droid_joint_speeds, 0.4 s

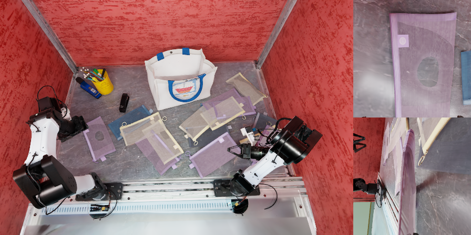R joints -50 107 38 -81 -52 -82, 156 -289 86, 25 91 -33, 18 -38 -91, 2. L joints 25 76 57 -56 6 -4, 253 402 132, 26 1 -97, 46 -88 12, 75. Camera -115 -40 934, 47 -1 -88, -3 -100 -1

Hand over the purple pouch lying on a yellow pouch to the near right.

[-0.01, 0.25, -0.04, 0.29, -0.04, 0.05, 1.00, -0.01, 0.00, 0.00, 0.01, -0.01, -0.02, 0.20]
